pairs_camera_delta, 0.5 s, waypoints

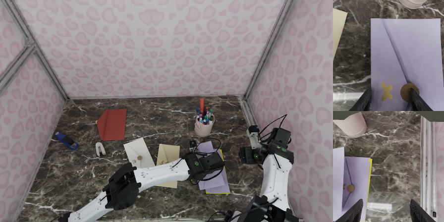R 355 184 830, -4 15 99, 100 -6 5, 71. L 156 252 894, 20 14 97, 95 -27 -16, 55. Camera 917, 0 -63 -78

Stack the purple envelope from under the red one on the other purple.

R: position x=+0 y=+0 z=+1 rotation rx=+0.3 ry=+0.1 rz=+0.0 grip=+1 | L: position x=+36 y=+22 z=+21 rotation rx=-0.9 ry=+4.7 rz=+3.9 grip=-3
